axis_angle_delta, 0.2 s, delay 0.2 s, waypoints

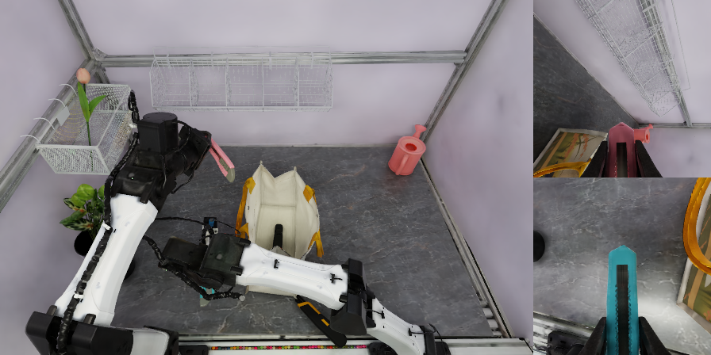R 176 200 161, 40 24 -89, 12 -97 -21, 28. L 410 201 372, 87 -27 -40, 21 -52 83, 24. Camera -115 59 866, 63 -1 -77, -1 -100 0

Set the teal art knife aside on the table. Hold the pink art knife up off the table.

right position: -0.1 0.3 -10.7; rotation: -0.96 0.21 0.21 12.9; gripper: 0.0
left position: 0.1 0.0 -0.2; rotation: 0.11 0.98 -0.18 0.7; gripper: 0.0
